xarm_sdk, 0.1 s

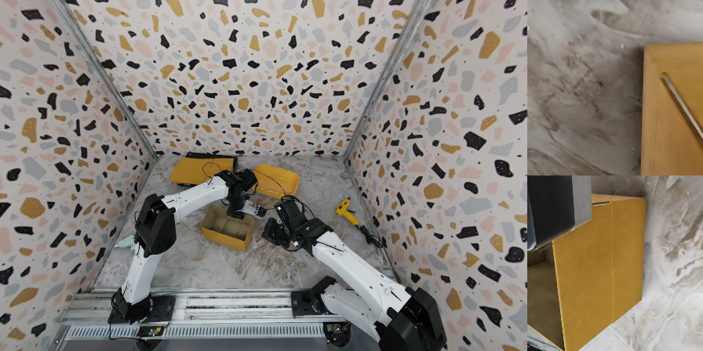R 200 -116 137, 26 54 -80, -24 -77 -60, 0. L 322 -21 66, 1 -10 -99, -94 34 -5, 32. Camera -62 -91 791, 64 -3 -77, -3 -100 2
right.set_servo_cartesian([200.4, -115.6, 137.2, -143.2, -4.1, -20.4])
right.set_gripper_position(0)
left.set_servo_cartesian([321.8, -21.4, 66.3, -177.2, -5.2, -110.3])
left.set_gripper_position(289)

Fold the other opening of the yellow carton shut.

left.set_servo_cartesian([315.5, -6.5, 118.5, -180.5, -5.9, -110.1])
left.set_gripper_position(291)
